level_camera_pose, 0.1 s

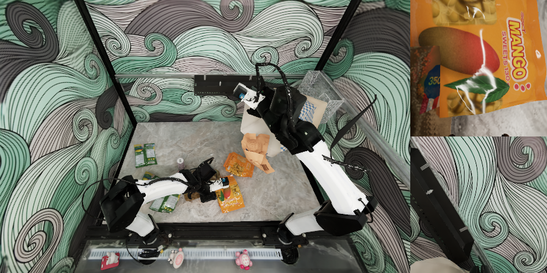R 176 340 515, -19 3 98, 47 -87 12, 3. L 45 806 319, 49 87 6, 20 -4 -98, 31. Camera 887, 0 76 65, 100 0 0
R544585379481503598547413512003 L511701330549587506520496402031

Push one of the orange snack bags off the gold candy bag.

R544585379481503598547413512000 L524697334560578516526500403030
